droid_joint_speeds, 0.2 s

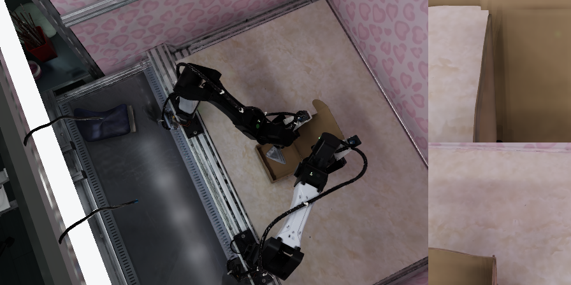R joints 38 92 78 -30 24 24, 394 -87 217, 77 8 -64, 8 -100 -3, 0. L joints -51 94 51 4 -42 -30, 350 56 124, 88 -1 -48, 0 -100 1, 1. Camera -79 -133 1386, 9 20 -98, 91 -42 0

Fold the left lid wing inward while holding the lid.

[0.09, 0.11, 0.14, -0.15, 0.23, 0.13, 0.99, -0.07, 0.12, 0.17, -0.24, -0.20, -0.14, 1.00]
